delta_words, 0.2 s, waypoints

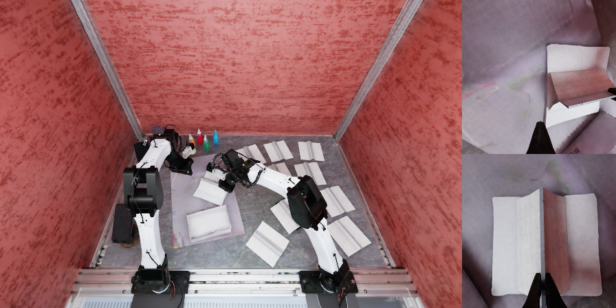R -36 835 496, -48 86 18, 37 2 93, 3. L -181 809 545, 39 92 5, 87 -35 -35, 0. Camera 891, 1 77 63, 100 -1 0

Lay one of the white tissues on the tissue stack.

R right 3 down 19 near 1 tipnear 2 tipright 1 close 3 L right 0 tipaway 0
